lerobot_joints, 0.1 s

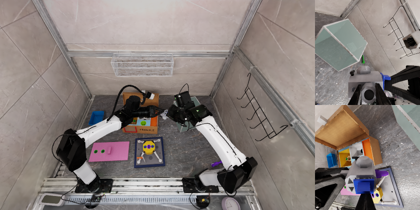R joints 28 78 85 -57 -5 52, 309 -130 296, 52 36 -77, -23 -81 -54, 0. L joints -37 97 74 3 34 -42, 341 -76 288, 27 -92 -27, -50 -38 78, 20. Camera -131 -48 905, 65 -1 -76, 0 -100 1
{"right_j1.pos": 27.7, "right_j2.pos": 78.1, "right_j3.pos": 84.6, "right_j4.pos": -57.2, "right_j5.pos": -4.7, "right_j6.pos": 51.6, "right_grip.pos": 0, "left_j1.pos": -37.1, "left_j2.pos": 96.9, "left_j3.pos": 74.3, "left_j4.pos": 3.3, "left_j5.pos": 33.9, "left_j6.pos": -42.0, "left_grip.pos": 21}

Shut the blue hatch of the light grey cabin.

{"right_j1.pos": 27.4, "right_j2.pos": 79.5, "right_j3.pos": 84.5, "right_j4.pos": -55.8, "right_j5.pos": -5.5, "right_j6.pos": 50.6, "right_grip.pos": 1, "left_j1.pos": -37.1, "left_j2.pos": 96.9, "left_j3.pos": 74.3, "left_j4.pos": 3.3, "left_j5.pos": 33.9, "left_j6.pos": -42.0, "left_grip.pos": 0}
